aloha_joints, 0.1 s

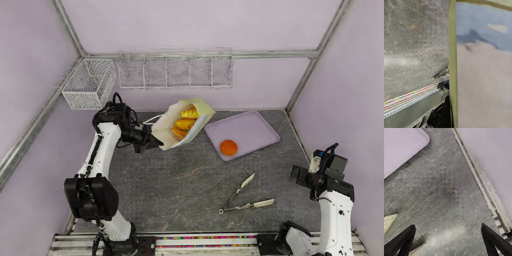R joints -30 50 45 -51 -4 -7, 212 -411 152, 52 -21 -83, -38 -93 0, 96. L joints 1 95 94 -79 49 -32, 323 184 248, 11 -75 -65, 42 -56 72, 2. Camera -121 57 881, 64 -1 -77, -2 -100 0
[0.011, 1.658, 1.637, -1.373, 0.850, -0.553, 0.02, -0.521, 0.879, 0.780, -0.883, -0.068, -0.124, 0.99]

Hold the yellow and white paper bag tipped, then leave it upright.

[0.017, 1.658, 1.583, -1.269, 0.878, -0.297, 0.00, -0.521, 0.879, 0.780, -0.883, -0.068, -0.124, 0.99]
